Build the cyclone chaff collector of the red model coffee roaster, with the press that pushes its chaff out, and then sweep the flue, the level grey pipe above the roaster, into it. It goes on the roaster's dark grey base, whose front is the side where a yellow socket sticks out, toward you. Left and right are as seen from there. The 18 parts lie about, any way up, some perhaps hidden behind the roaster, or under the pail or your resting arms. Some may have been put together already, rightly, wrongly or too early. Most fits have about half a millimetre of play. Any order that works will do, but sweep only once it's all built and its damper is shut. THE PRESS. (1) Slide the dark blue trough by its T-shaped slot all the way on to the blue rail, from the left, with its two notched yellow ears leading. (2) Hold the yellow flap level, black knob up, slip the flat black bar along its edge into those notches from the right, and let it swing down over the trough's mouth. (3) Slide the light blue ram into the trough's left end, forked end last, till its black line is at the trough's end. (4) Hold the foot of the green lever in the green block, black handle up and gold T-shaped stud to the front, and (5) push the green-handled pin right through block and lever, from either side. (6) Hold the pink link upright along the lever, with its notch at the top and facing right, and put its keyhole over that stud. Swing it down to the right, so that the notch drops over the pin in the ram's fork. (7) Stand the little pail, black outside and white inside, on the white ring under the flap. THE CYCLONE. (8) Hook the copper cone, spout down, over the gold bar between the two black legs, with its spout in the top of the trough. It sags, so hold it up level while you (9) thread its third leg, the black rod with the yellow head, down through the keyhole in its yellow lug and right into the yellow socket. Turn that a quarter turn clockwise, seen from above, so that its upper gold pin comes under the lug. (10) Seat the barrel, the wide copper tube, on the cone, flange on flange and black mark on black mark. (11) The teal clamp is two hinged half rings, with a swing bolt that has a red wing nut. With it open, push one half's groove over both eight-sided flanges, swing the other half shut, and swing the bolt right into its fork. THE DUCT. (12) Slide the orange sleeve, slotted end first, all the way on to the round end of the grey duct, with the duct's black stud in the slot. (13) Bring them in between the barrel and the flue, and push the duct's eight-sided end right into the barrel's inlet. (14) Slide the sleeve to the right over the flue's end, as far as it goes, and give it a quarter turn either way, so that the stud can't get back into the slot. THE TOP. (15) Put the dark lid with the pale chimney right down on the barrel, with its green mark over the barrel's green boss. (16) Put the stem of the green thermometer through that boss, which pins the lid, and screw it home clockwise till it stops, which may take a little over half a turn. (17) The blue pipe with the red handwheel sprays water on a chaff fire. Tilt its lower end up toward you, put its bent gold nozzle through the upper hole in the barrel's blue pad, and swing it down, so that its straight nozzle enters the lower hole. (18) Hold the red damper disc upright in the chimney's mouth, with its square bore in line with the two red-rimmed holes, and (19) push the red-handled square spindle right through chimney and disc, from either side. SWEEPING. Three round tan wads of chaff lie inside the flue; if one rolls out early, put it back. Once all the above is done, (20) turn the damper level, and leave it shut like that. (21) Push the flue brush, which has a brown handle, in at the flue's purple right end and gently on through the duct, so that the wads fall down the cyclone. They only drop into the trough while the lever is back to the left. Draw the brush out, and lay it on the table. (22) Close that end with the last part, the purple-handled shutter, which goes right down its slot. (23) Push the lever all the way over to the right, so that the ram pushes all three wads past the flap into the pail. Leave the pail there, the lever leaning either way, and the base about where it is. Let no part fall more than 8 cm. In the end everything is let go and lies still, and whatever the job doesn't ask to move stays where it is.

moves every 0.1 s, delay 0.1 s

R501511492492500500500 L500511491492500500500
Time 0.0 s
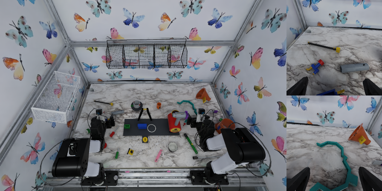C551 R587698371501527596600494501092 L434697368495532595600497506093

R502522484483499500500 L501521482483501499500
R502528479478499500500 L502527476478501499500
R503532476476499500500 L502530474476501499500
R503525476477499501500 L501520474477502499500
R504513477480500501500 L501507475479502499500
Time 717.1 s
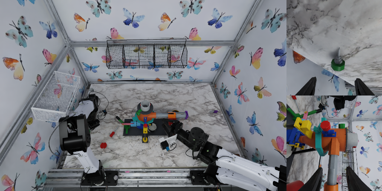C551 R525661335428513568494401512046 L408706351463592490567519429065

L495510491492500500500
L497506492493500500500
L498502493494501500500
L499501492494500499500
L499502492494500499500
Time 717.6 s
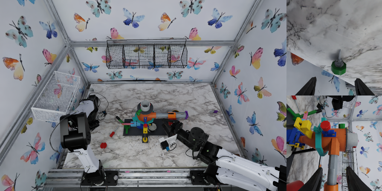C551 R525661335428513568494401512046 L407708350462592488567518428065

L499502492495500499500
L499501492495500499500
L500500493496500499500
L501500495497500499500
L501500497
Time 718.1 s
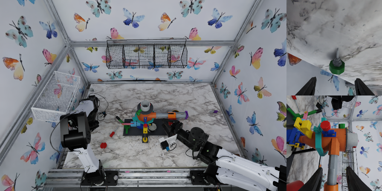C551 R525661335428513568494401512046 L406708349462591484567515427065

hold
hold
hold
hold
L499502503501500500483
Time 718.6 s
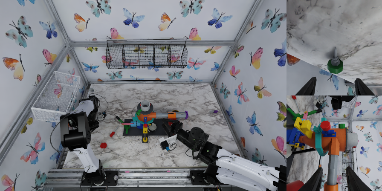C551 R525661335428513568494401512046 L407708348463591483567514427065

L498505504502500500483
L497507505503500500490
L496509506504500500500
L496510505504501500500
L497512501502501499500
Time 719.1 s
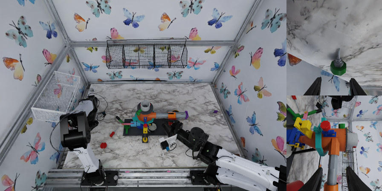C551 R525661335428513568494401512046 L405709350462591485567516428048

L499514497
L500514496499501499500
L500514495
L499514495
L498514495499500499500
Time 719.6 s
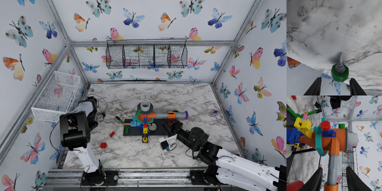C551 R525661335428513568494401512046 L404711349462592486567516427048

L499514495
L499514495
L500514494498500499500
L499512494
L500510496
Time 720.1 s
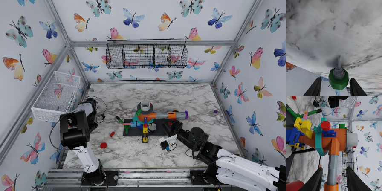C551 R525661335428513568494401512046 L403715348463592484567514427048

L501508496
L502506497
L502506496
L502506496
L502506496
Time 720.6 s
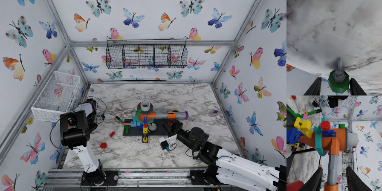C551 R525661335428513568494401512046 L403715348463592484567514427048

L502505497
L501503499
hold
hold
L501501500500500500473
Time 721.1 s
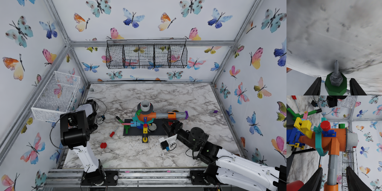C551 R525661335428513568494401512046 L403717347463592484567514427048

L501500500500500500473
L501500500500500500486
L501500500500500500490
L501500500500500500490
L501500500500500500490
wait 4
L504495494497500499490
L507489489494500498490
L517485494493498498490
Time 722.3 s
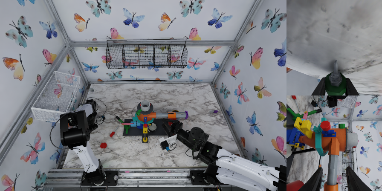C551 R525661335428513568494401512046 L403717346463591483567513427032

L526481501493495498490
L533482518498493499490
L535486523500490500490
L533492523501489501490
L529494521501489501490
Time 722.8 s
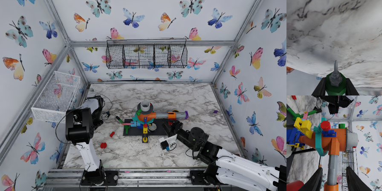C551 R525661335428513568494401512046 L414713352466591479570510429032

L520494514501490501490
L516495512501491501490
L513495511502493501490
L512496512502494501490
L512497510502495501490
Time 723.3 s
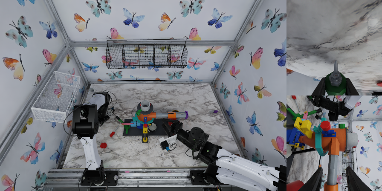C551 R525661335428513568494401512046 L421713359467592478576512436032

L510498509501496501490
L509498508501496501490
L508498507501497501490
L508498507
L506497506
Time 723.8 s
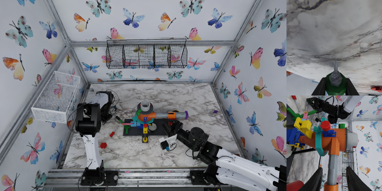C551 R525661335428513568494401512046 L425715362467592478578513439032

L506497506500498501490
L505497506
L504496505
L503496503
L502495502
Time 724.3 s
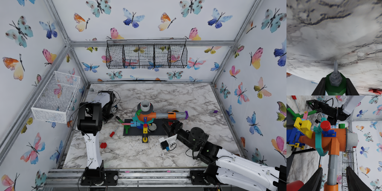C551 R525661335428513568494401512046 L427716363467592477579514440032

L501495501
L501495502
L501495502
L501495502
L501497500
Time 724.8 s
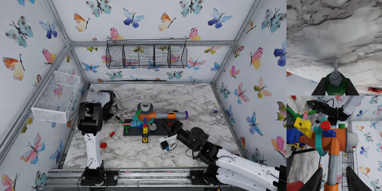C551 R525661335428513568494401512046 L427715364467592478579514440032

hold
hold
hold
hold
hold
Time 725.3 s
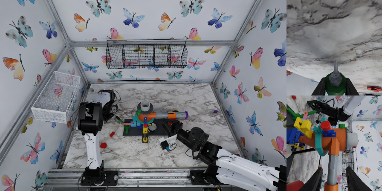C551 R525661335428513568494401512046 L427714364467591477579514440032

L499502501
L499504502501500500490
L499506502
L499507502
L499508501
L499508500500500500490
L499507499
L499506498
